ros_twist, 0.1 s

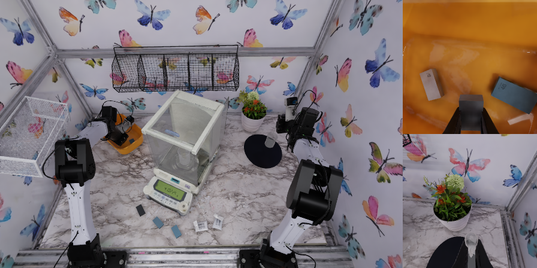R 513 -421 221, 92 8 -39, 10 -99 2, 11. L 547 336 33, 42 2 -91, -53 -81 -26, 23. Camera -122 -69 885, 63 0 -77, -1 -100 0

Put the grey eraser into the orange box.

right_twist: {linear: {x: 0.000, y: 0.000, z: 0.000}, angular: {x: 0.00, y: 0.00, z: 0.00}}
right_gripper: {position: 0.000}
left_twist: {linear: {x: 0.003, y: 0.000, z: 0.004}, angular: {x: 0.00, y: 0.00, z: 0.00}}
left_gripper: {position: 0.012}
